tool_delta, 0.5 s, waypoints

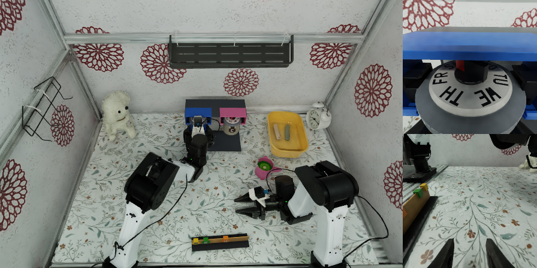R 138 856 365, -99 15 -3, -3 1 100, 41. L -13 768 675, -1 11 99, 100 0 1, 68. Camera 897, 0 77 64, 100 0 0

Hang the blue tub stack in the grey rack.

R521524497471499501501 L500500500500500501520
